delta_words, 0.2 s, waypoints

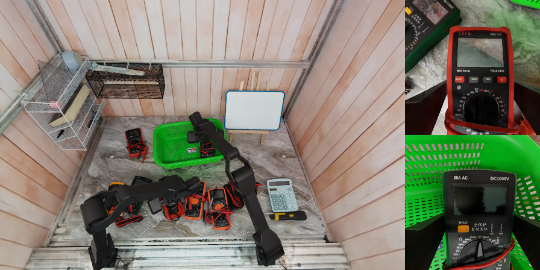R 28 846 659, 14 84 52, 99 -14 -4, 78. L -153 871 338, -31 91 29, 84 12 53, 86. Camera 907, 0 78 63, 100 0 0

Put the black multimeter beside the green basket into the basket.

R down 6 tipnear 1 close 40
